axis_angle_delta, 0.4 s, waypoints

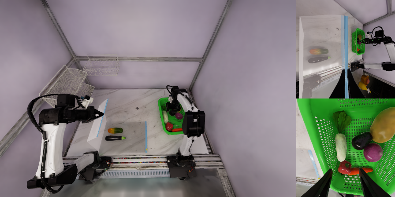R 358 -265 138, 2 10 -100, 6 -99 -9, 61. L 205 219 351, 41 -60 -68, 2 -75 67, 3. Camera -122 -47 911, 63 -3 -78, -2 -100 2

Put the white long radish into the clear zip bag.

right position: -1.1 0.4 -4.1; rotation: 0.30 0.94 0.15 3.2; gripper: 6.2
left position: -0.2 -0.1 0.1; rotation: 0.16 -0.85 -0.50 0.5; gripper: 0.0
